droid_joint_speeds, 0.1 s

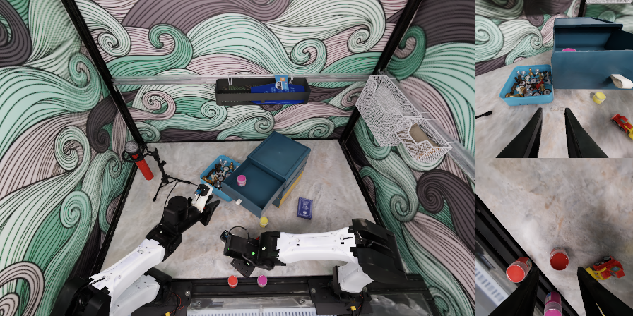R joints 77 93 57 -36 8 24, 97 27 60, 21 27 -94, 79 -61 0, 56. L joints -24 57 19 17 15 6, 279 127 158, 72 -61 -34, -65 -76 -1, 32. Camera -130 38 871, 65 0 -76, -2 -100 -1

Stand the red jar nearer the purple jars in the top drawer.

[-0.02, 0.16, -0.05, 0.21, 0.00, -0.02, 0.40, 0.00, 0.00, 0.00, 0.00, 0.00, 0.00, 0.65]
